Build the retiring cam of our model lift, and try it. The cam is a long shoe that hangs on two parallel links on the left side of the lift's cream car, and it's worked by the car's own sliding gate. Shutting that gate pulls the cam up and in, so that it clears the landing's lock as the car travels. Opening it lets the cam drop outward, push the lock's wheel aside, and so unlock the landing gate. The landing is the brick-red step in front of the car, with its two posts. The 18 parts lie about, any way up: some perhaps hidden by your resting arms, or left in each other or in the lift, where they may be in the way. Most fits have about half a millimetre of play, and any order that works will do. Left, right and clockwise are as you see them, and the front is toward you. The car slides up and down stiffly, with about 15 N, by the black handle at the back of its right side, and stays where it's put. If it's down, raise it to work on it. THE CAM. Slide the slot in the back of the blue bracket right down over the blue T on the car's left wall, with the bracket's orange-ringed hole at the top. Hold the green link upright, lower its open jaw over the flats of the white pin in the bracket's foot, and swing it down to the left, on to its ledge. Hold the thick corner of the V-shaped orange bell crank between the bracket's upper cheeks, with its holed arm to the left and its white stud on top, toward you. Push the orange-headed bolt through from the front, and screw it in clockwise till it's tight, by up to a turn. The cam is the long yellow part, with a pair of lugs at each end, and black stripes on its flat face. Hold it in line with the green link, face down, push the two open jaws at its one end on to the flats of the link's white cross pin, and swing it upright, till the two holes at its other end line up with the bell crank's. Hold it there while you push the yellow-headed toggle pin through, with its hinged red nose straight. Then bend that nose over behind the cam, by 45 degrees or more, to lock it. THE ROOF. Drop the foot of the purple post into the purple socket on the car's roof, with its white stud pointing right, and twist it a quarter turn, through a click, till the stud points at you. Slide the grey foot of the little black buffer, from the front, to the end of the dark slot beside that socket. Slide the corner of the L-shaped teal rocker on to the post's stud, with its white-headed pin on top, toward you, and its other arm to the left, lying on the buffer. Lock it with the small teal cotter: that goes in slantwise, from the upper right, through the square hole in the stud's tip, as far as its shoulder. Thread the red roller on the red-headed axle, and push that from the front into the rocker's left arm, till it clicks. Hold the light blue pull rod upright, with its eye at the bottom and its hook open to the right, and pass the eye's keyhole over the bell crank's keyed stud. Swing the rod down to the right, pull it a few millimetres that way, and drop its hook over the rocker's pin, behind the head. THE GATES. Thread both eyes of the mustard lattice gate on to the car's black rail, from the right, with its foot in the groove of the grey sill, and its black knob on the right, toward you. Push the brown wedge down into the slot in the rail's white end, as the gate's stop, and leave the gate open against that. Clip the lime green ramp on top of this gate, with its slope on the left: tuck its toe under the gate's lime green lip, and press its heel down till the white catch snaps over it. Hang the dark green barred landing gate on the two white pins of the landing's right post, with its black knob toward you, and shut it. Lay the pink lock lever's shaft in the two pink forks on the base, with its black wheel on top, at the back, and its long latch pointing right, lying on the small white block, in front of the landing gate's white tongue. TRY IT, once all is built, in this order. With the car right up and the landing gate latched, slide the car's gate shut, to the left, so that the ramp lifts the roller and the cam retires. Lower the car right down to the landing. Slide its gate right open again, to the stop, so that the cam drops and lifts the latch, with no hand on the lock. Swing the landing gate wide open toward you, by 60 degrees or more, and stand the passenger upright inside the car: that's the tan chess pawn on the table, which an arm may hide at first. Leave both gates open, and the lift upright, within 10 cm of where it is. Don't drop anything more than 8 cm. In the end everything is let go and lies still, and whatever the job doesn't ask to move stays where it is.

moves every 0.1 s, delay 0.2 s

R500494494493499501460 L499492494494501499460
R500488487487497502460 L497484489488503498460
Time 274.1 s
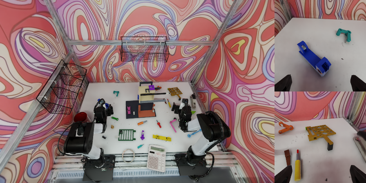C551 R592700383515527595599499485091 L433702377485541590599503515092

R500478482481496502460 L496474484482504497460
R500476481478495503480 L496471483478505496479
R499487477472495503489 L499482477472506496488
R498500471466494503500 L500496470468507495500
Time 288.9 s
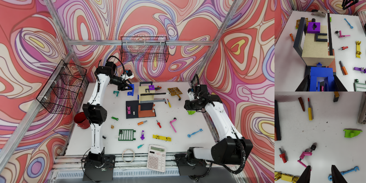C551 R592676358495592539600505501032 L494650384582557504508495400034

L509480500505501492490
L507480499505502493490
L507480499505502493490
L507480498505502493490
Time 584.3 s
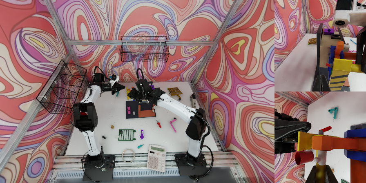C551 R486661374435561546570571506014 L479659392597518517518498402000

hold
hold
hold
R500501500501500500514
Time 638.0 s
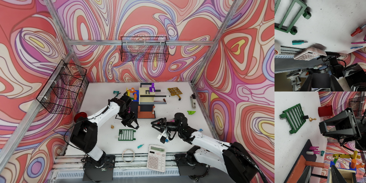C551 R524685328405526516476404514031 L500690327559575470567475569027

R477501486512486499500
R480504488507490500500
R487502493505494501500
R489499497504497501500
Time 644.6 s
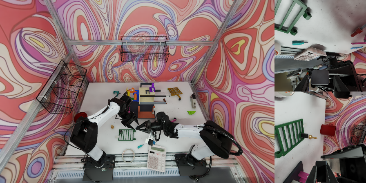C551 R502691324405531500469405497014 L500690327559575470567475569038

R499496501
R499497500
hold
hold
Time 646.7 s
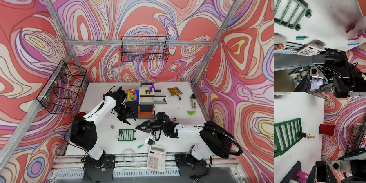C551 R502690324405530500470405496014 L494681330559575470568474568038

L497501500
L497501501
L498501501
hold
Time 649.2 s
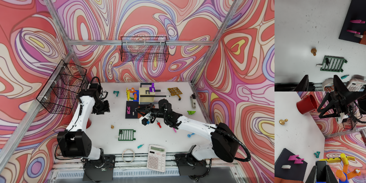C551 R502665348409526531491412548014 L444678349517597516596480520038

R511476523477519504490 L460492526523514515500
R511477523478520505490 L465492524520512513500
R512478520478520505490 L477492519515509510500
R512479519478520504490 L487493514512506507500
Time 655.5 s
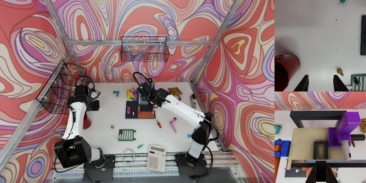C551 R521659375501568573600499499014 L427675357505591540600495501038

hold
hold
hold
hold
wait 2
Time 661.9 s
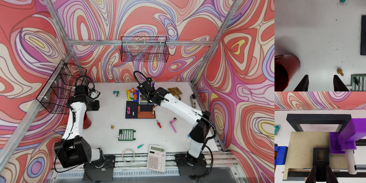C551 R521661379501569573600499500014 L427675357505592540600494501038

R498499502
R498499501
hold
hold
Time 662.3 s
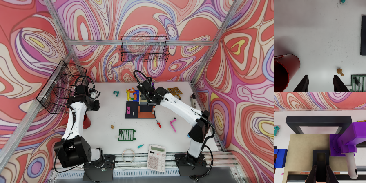C551 R521661380502568573600499499014 L427675357505592540600494501038

hold
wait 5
R499499500500500501514
R499500500500500501508
hold
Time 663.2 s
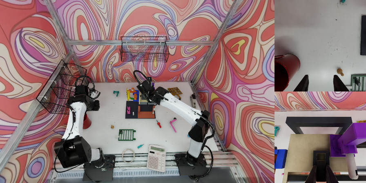C551 R520661380501569573600499499019 L427675357505592540600494501038

hold
hold
hold
hold
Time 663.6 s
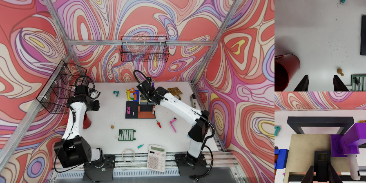C551 R520661380501569573600499500022 L427675357505592540600494501038

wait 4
R501501495
R501502490
R501502491
R503503488
R503504485
R504504482
R503505480
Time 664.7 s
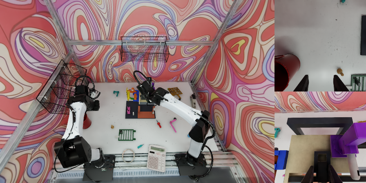C551 R520661380501567574600500498022 L427675357505592540600494501038

R504505480497499499500
R503503481
R504503481497499500500
R502498485
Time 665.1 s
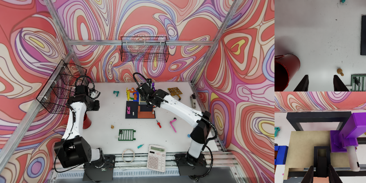C551 R520663377502567574600499498022 L427675357505592540600494501038

R502497488
R502496489
R502496490
R502496490
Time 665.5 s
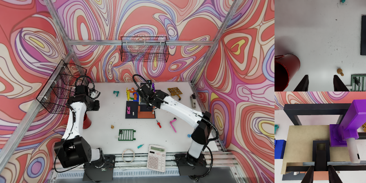C551 R520663376502568574600499498022 L427675357505592540600494501038

R502496491
R501494496
R501492499
R500494501
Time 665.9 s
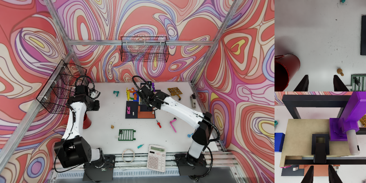C551 R521664373502570572600498499022 L427675357505592540600494501038

R499497502
R499499502
R499499502
R499499502
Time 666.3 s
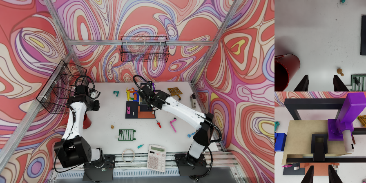C551 R521662373501569572600499499022 L427675357505592540600494501038

R499499502
R499499502
R499499502
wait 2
R500500501501500500478
R500500501500500499478
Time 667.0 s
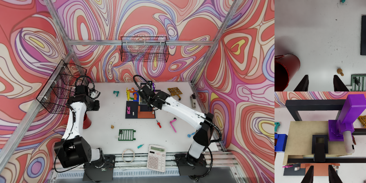C551 R521662373501569573600500499022 L427675357505592540600494501038

R500501501500500499493
hold
hold
hold
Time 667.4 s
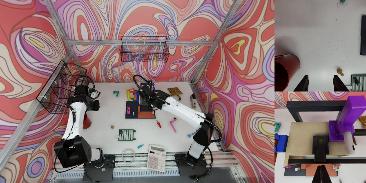C551 R521662373501568573600500499000 L427675357505592540600494501038

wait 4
R501501505
R501501508
R501501508
R499503509
R500504511
R499504511
R499504511
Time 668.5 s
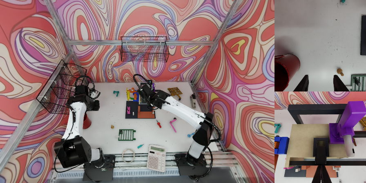C551 R521661375501568573600500499000 L427675357505592540600494501038

R498504511
R498504510
R497504507
R496504505
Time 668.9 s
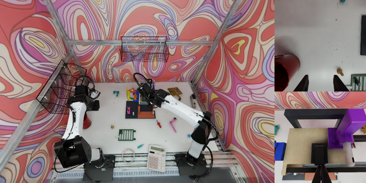C551 R521661377502568573600499498000 L427675357505592540600494501038

R495503504
R495503504
R495503504
R496503504
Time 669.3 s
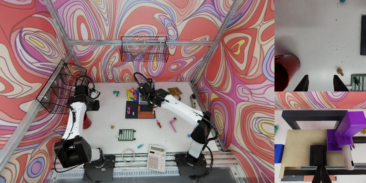C551 R521662377502568573600498499000 L427675357505592540600494501038

R497502504
R499501504
R500500503
R501499503
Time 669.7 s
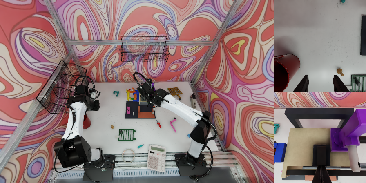C551 R520663377501569572600499500000 L427675357505592540600494501038

R501499503
R501499503
R501499503
R501499503
R500499503
R500499503
R500499503
R500499503
R500493496
R500487490
R500481483
R500476477
R501479479
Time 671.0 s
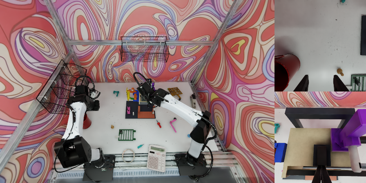C551 R520662377500569572600500500000 L427675357505592540600494501038

R503486479
R504495478497499497500
R504497478496498497500
R504497478496498497500
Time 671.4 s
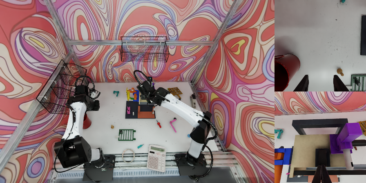C551 R520657378501566575600502497000 L427675357505592540600494501038

R503497478496498497500
R504497480497498498500
R506495485
R508495491
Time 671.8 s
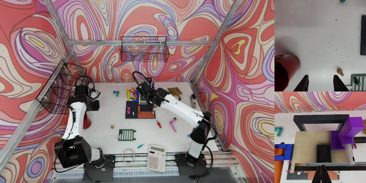C551 R519658375500568574600500499000 L427675357505592540600494501038

R507500495
R503506498498500498500
R501508500498500498500
R500507501
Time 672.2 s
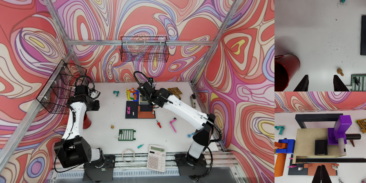C551 R521655372500567574600501499000 L427675357505592540600494501038

R499507501
R499506502
R499505502
R498503502
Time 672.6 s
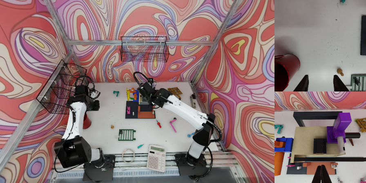C551 R521656372501568573600500499000 L427675357505592540600494501038

R498503502
R498502502
R498502502
R498502502
R498502501
R498502501
R498501501
hold
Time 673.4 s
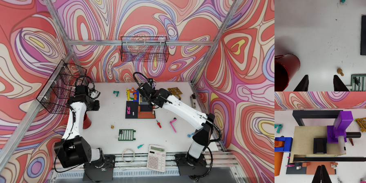C551 R521656372501568573600500499000 L427675357505592540600494501038

hold
hold
hold
hold
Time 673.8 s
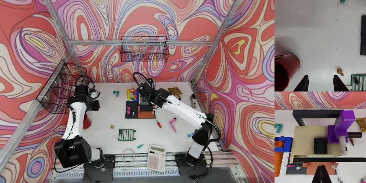C551 R521657372501568573600500499000 L427675357505592540600494501038

R508496493499497500500 L506504507500500501495
R516494487497495501500 L512508514500501502495
R527493479495492501500 L515515526501501504500
R535487473495490503500 L514520534502500505500
R536483473496490504500 L509519535503498506500
R536490474495490504500 L507520537504498506500
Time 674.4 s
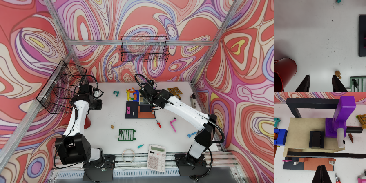C551 R526659368498573569600499504000 L433679363506592539600495496034

R535500476493490502500 L508519539504498507500
R537509476491490501500 L509519541504498507500
R538509478490492500500 L510518543505498507500
R539508479490493500500 L510513546507498507500
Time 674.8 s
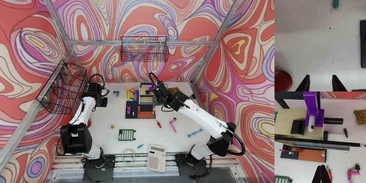C551 R539658363491576564599503509000 L438688373502592538600500493034

R539507480491494500500 L509508549509498507500
R541507479491495499500 L510508550509499507500
R542504479491495499500 L510510549508499508500
R542501480492496498500 L511511547508499508500
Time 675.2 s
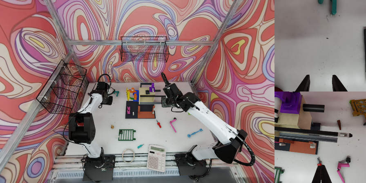C551 R552661359491582556599505510000 L443695384498592540599506491034

R543499480493497498500 L511512546507498507500
R542499479493497497500 L511512546507498507500
R542498479493498496500 L510512547507498507500
R541503483494498496500 L510512545507499507500
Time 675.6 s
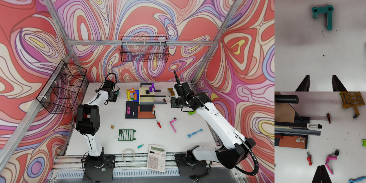C551 R565661358493585552600504507000 L447701395495590543599511489034

R541506488494498497500 L511513543506499507500
R539507491495499497500 L510512541506499507500
R530515495495498499500 L508509536506499506500
R518520499496496501500 L505506528505499506500
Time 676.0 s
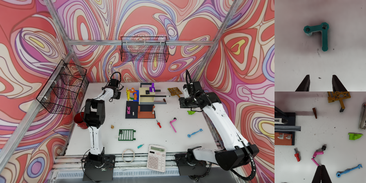C551 R583662356500589546600500500000 L453708409491588546598517487034

R511522502497496502500 L502503522504498505500
R507518506498496502500 L501501519504498505500
R503513507500496502500 L501501515503499504500
R502511506500497502500 L500501510502499503500
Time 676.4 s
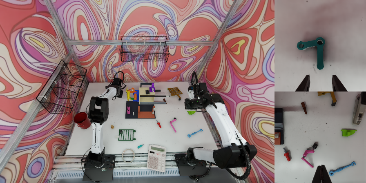C551 R589668356500591542600500499000 L455711415488587548597520487034

R501509504500497503500 L499500507502499503500
R501509503500497503500 L498499506502498503500
R500509503500498502500 L498499506502498503500
R500509502500498502500 L498499506502499503500
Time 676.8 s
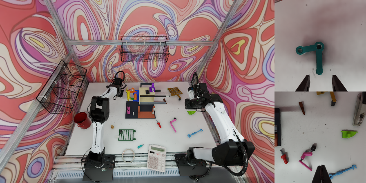C551 R591672359498591542600502499000 L455711417488587548597521487034

R500509502500498502500 L499499506502499502500
R501508501500498502500 L499499505
R499506500500498502500 L499499504
R497503499500497502500 L499499503
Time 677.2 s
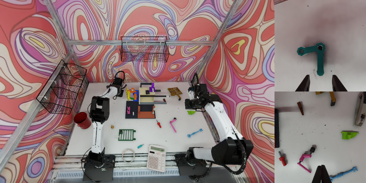C551 R592675360498591541600503499000 L455711417486586549597522488034

R497502499500497502500
R497502498500497502500
R497502497
R497502497
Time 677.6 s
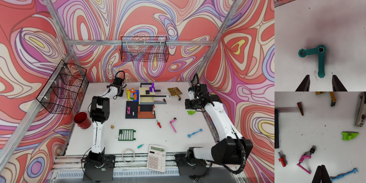C551 R592675360497591542600504500000 L455711418485585550597523489034

R498500498
R499498499
R500498499
R500498499
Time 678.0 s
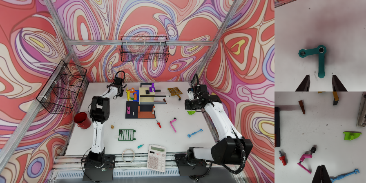C551 R592676360495591541600505502000 L455711418485585550597523489034

R501498499
R500498499
R500498499
R500498499
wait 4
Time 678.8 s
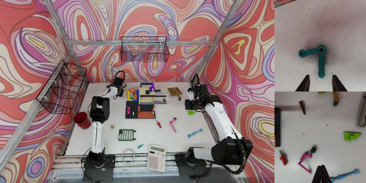C551 R592675360495591542600505502000 L455711418485585550597523489034

hold
L500507504
L499512507
L499513508
L499513506
L499509507
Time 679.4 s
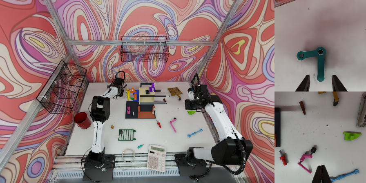C551 R592675360495591542600505502000 L455713419485585550597523489034

L499506508
L498505508501500500500
L497506506
L497506506
